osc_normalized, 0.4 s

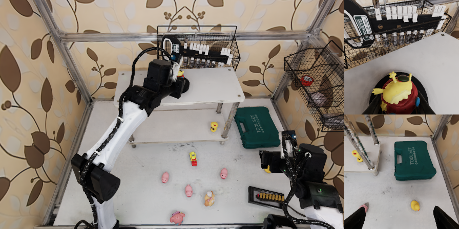R 241 -323 221, 82 -1 -57, -1 -100 0, 93. L 468 32 385, 80 -42 -42, -48 -88 -3, 40. Camera -117 51 882, 64 1 -77, -1 -100 -2

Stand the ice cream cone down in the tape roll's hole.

[0.000, 0.000, 0.000, 0.000, 0.000, 0.000, -1.00, -0.002, -0.002, -0.008, 0.001, 0.002, 0.000, 0.24]
